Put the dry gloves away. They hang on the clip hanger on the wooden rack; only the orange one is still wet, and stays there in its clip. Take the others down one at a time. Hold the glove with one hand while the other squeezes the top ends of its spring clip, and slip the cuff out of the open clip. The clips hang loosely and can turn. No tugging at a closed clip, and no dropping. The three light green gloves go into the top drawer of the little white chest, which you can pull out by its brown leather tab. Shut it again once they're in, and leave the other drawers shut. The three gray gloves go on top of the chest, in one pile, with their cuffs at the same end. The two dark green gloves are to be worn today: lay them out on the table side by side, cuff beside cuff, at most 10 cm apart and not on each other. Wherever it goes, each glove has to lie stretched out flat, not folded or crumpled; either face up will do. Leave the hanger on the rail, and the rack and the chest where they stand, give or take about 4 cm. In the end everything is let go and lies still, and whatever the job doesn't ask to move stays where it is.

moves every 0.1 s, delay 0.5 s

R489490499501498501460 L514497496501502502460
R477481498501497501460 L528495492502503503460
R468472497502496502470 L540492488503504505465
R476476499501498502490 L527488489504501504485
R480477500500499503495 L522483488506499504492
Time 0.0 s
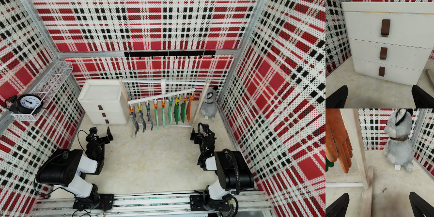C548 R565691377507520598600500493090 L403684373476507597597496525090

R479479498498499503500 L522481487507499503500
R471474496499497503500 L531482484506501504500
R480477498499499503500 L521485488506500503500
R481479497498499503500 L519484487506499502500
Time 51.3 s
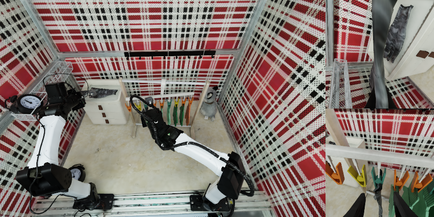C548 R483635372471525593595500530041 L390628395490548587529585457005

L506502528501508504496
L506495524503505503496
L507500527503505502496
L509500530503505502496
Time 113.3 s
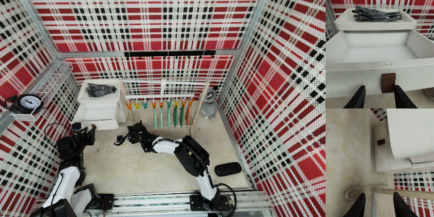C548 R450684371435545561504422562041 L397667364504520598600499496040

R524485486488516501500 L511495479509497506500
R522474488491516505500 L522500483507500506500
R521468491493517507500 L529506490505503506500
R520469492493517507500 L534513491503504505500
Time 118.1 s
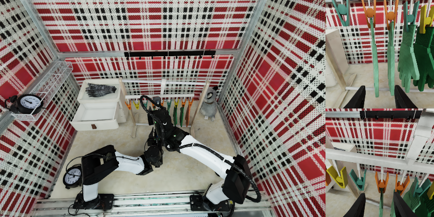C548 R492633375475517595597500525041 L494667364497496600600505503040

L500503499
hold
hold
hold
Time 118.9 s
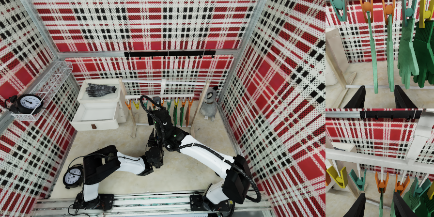C548 R492633375475517595597500525041 L495669364497497600600508503040

L492498533501492496500
L492498531502493496500
L494497527502494496500
L496496519501496497500
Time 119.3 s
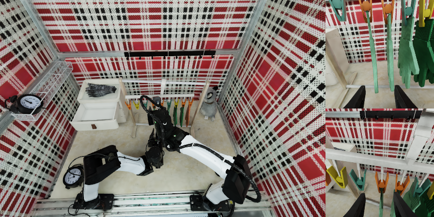C548 R492633375475517595597500525041 L495670365497498600600509504040

L497495516502497497500
L497495515502497497500
L497496516502497497500
L497497514501497497500
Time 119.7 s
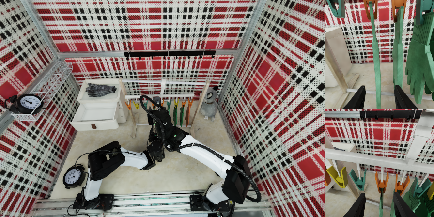C548 R492633375475517595597500525041 L493671374488497599599507512040

L497495512501498497500
L498495512502498497500
L497497513501497498500
L497499514501497498500
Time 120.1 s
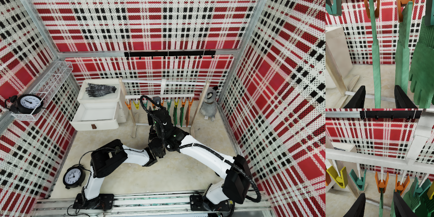C548 R492633375475517595597500525041 L492671378485496599599505515040

L497497510501498498500
L497496508
L497496505
L497496505
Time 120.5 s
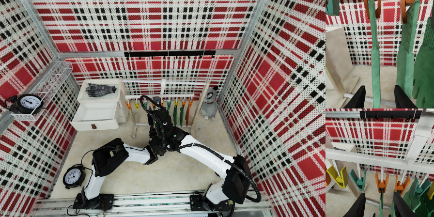C548 R492633375475517595597500525041 L492670381483495599599504517040

L497496505
L497496505
L498497504
L499498503
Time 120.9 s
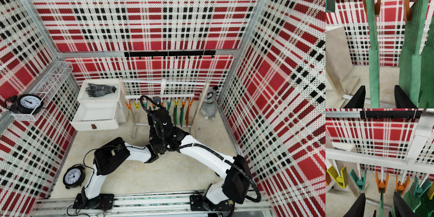C548 R492633375475517595597500525041 L492671382482495598598503518040

L500499501500500499460
L501500500500501499460
L501500500500501500483
L501500500500500500493
L501500500500500500493
L501500500500500500493
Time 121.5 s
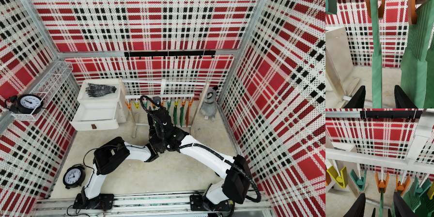C548 R492633375475517595597500525041 L491670383481495598598502519017

hold
hold
hold
hold
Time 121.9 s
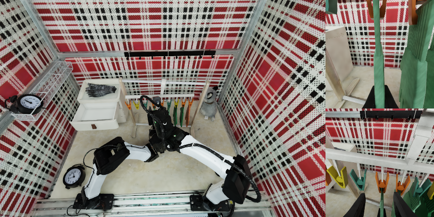C548 R492633375475517595597500525041 L491670383481495598598502519008

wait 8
R499502507499501500500
R499505513499502499500
R497507518499503499500
R496506522499504499500
R496499522500504500500
R497493520501503501500
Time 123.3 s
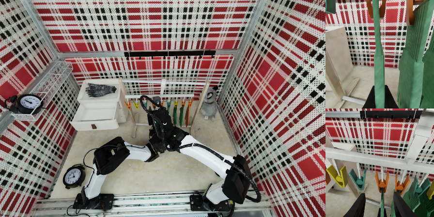C548 R492633375475517595597500525041 L491670383481495598598502519008

R499491515501503502500
R499492513501502501500
R497493512
R497495514501502501500
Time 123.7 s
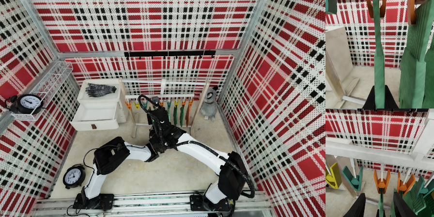C548 R491638380478520595597498523041 L491670383481495598598502519008

R497496511
R497496511
R498494511501502501500
R498492513
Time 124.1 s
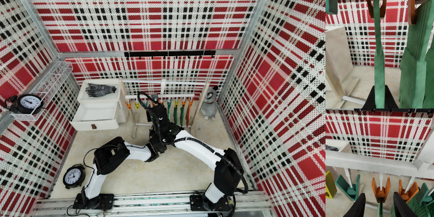C548 R491637383480520596598498521041 L491670383481495598598502519008

R498493511
R499494508
R499495505
R498494505
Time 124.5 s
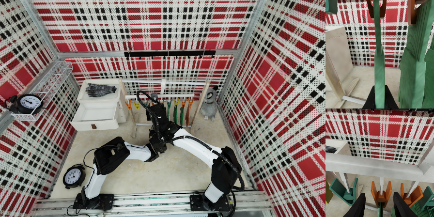C548 R490638386481520596598498520041 L491670383481495598598502519008

R498494505501501501466
R499494505501501501466
R498496504500500501482
R497503501499500499488
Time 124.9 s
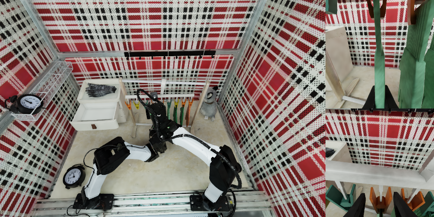C548 R490638387482520596598498519041 L491670383481495598598502519008

R498503500499500499488
R499504499499500499488
R499504499
R499504499
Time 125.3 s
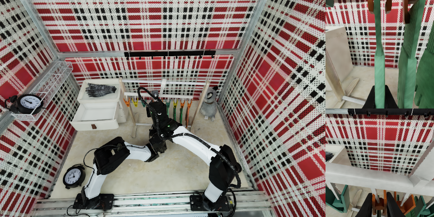C548 R491636389483518597598500517020 L491670383481495598598501519008

R499504499
R499503499
R499503499
R499503499
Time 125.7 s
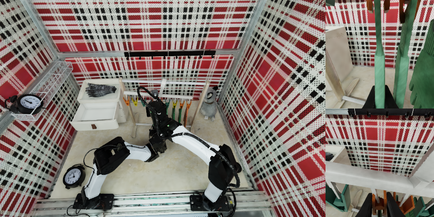C548 R491636389483518597598500517020 L491670383481495598598501519008

R498503499
R498502499
R498502499
R498502499
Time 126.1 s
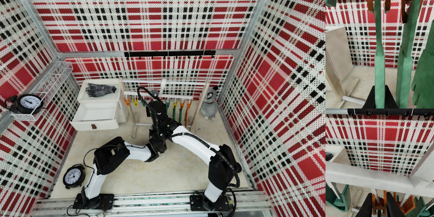C548 R491636389484518597599499517019 L491670383481495598598501519008

R498502499
R498502499
R499502500
R499502500
R499502500
R499502500
R499502500
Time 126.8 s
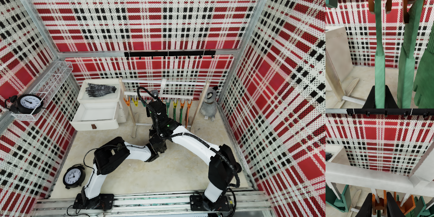C548 R491636389484518597599499516019 L491670383481495598598501519008

R499502500
R499502500
R499502500
R499502500
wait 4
L500507500499501502493
L500514500498501504493
L501519493497502505493
L504522487496504506493
L506516476496506506493
L509508468497508505493
L511500460497510506493
L510490458497511505493
L509483457497511506493
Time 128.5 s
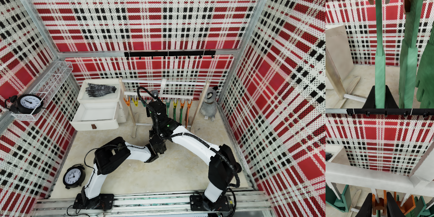C548 R491636389484518597599499516019 L490674382481497598598506519008

L509485457496512508493
L506491467497509507493
R499501500500499500523 L494497476495504501493
R499501500500499500523 L482499483494500494493
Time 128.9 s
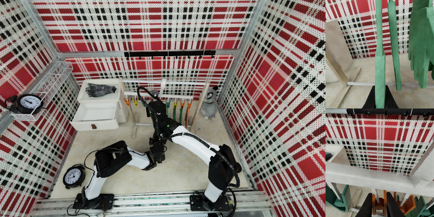C548 R491636389484518597599499516019 L494682370492502600598519508008

R503499500500501500516 L467494486494495487493
R511488502503505502500 L459488488494492482493
R512481502505505503500 L454483491496489480493
R512481502505505503500 L451482493497487480493
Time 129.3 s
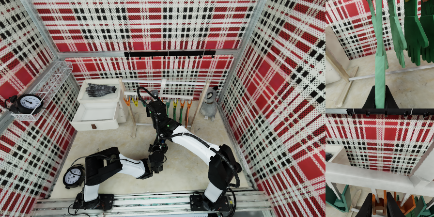C548 R490637389482519596598500519026 L497680358502506600596526496008

R510481501505504503500 L461487495498489485493
R508482491504502503500 L460486499498488486493
R508484482503499503500 L459482500498488485493
R507488482502499502500 L464483500499490488493
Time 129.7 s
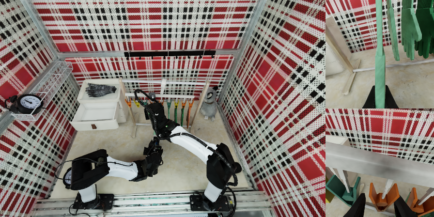C548 R488641388480524595598497521041 L487678354500513599599514498008

R505494480501497501500 L463476502499490486493
R501499478501497500500 L464474504499490485493
R500504480500497499500 L470477504499491487493
R500501480500496500500 L473469506499492484493
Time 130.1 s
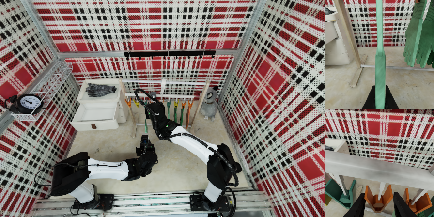C548 R490638387482521596598498519041 L477674353493517598600500507008

R501499480500496501500 L475466508498493483493
R501499481500496500500 L475467508498494484493
R505496485501498501500 L473464509498494483493
R509496489501501501500 L474465509497495483493
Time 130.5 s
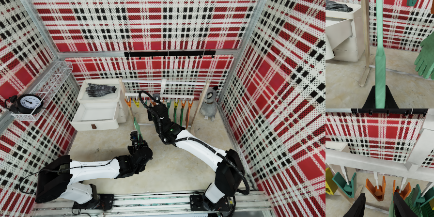C548 R492637381480520596598499521041 L466668355485519597598487517008

R513497493501503501500 L474466510496495483493
R515500500501505501500 L473464510496495482493
R517503506501506501500 L472465510495496482493
R516505509500506501500 L473468509495496483493
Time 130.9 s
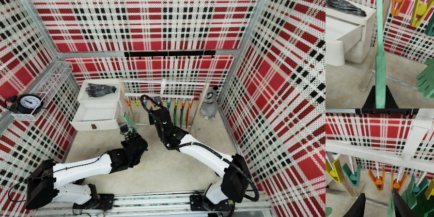C548 R494635376478518596597500523041 L459659357482524595593473524008

R512505508500505501500 L472470509494496482493
R506503504 L471471510493496481493
R502503502 L473475508494497483493
R501504501 L473478509493496482493
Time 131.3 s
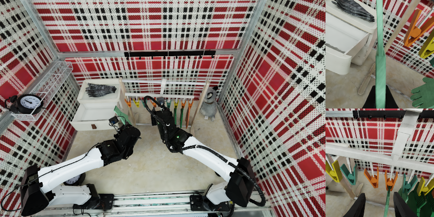C548 R498634374481516597598500519041 L451649363480530593585459532008

R500504501 L472483511492496482493
R500504501 L477486510493496485493
R500504501 L476490512493496484493
R500504501 L475494513491495482493
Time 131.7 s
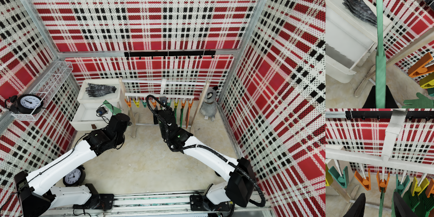C548 R501634376485516598599500515041 L441639368479539590574446540008

R500503501 L479495511493496484493
L477497512493495483493
L476501512493495482493
L480499511495496485493
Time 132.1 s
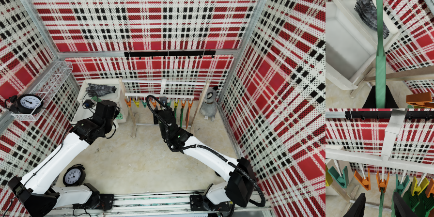C548 R501634376485516598599501515041 L432634372480548586562438549008

L477502513495494484493
L477505513494494482493
L482501512496495484493
L478505512496494482493
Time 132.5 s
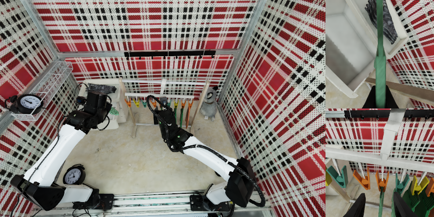C548 R501635376485516598599501515041 L422635378481558579547434559008

L479508512496494480493
L485503510498496484493
L487507514497496486493
L493510518497498487493
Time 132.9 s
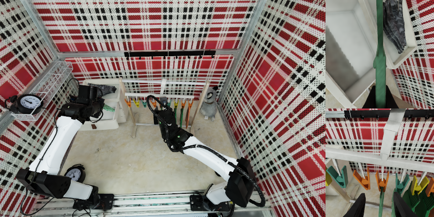C548 R501635376485516598599501515041 L412638383483566573530433568008

L496513526497499490493
L496517529497499493493
L500511520499500496493
L501507517500500498493
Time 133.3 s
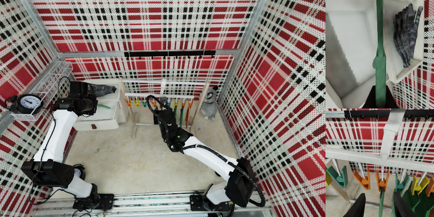C548 R501635376485516598599501515041 L405643387489573567515434574008

L500502515502500499493
L499501516502499499493
L500503516
L500501515502500499493
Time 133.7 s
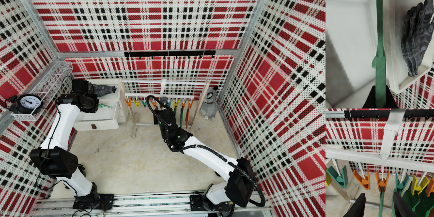C548 R501635376485516598599501515041 L404651395495579562510439579008

L500498513
L500497512503500500493
L500494509503500500493
L500494509503500500493
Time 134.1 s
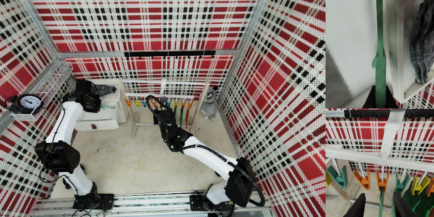C548 R501635376485516598599501515041 L404656397495581559509442581008

L500495510503500500493
L500497510
L500498510
L500495509503500500493
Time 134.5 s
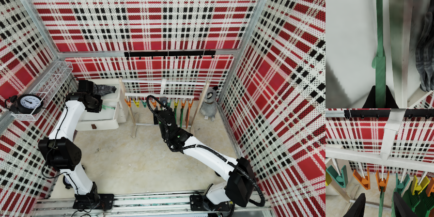C548 R501635376485516598599501515041 L404659399496582558509443582008

L500495507
L500495506
L500495505
L500495505
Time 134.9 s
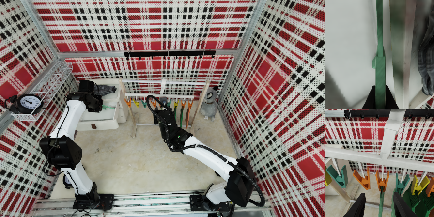C548 R501635376485516598599501515041 L404660401496582557509443582008

L500495505
L500495504
L500495503
L500495502
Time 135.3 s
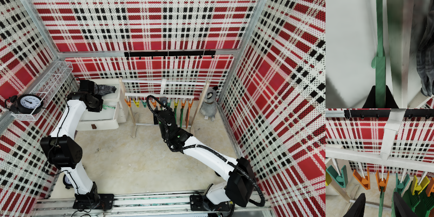C548 R501635376485516598599501515041 L404660401496582558509443582008

L500496502
L500498501
hold
hold
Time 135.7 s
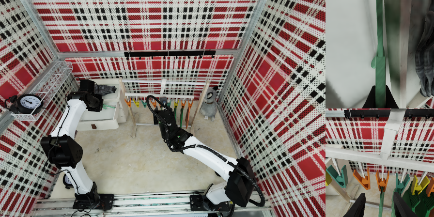C548 R501635376485516598599501515041 L404659402496581558509442581008

hold
hold
L497503493499499500493
L494506487498498500493
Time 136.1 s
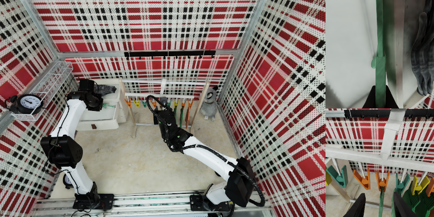C548 R501635376485516598599501515041 L404658403496580559509441580008

L492509481497498500493
L489507476496497500493
L490506478496497500493
L492504480497497500493
L493501480497498500493
L493498480
L493495483
L494497482499498500493
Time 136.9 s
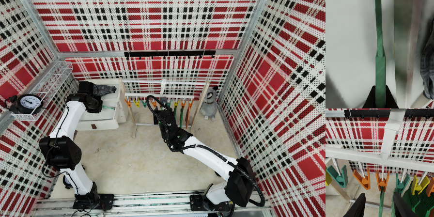C548 R501635376485516598599501515041 L402662400495582557507444582008

L494498482
L494499482498498500493
L493498483
L495496485
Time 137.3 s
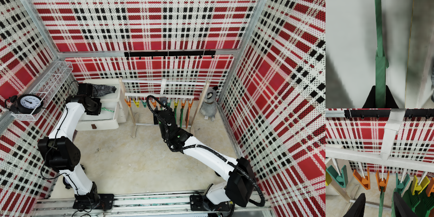C548 R501635376485516598599501515041 L401664397494583555506445584008

L496496486
L497495488
L498496489
L498496489
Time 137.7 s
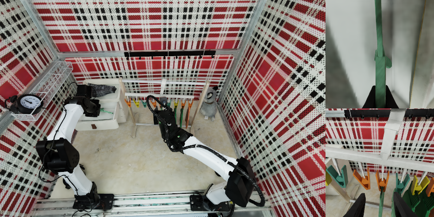C548 R501635376485516598599501515041 L400665395494584554505447584008

L498496489
L498496491
L498497494
L499501496
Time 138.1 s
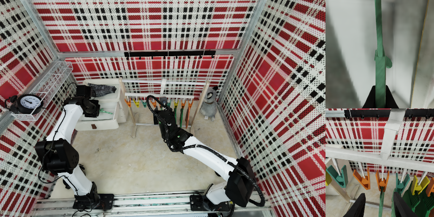C548 R501635376485516598599501515041 L399665394494584553505447585008

L500504498
L500503499
hold
hold
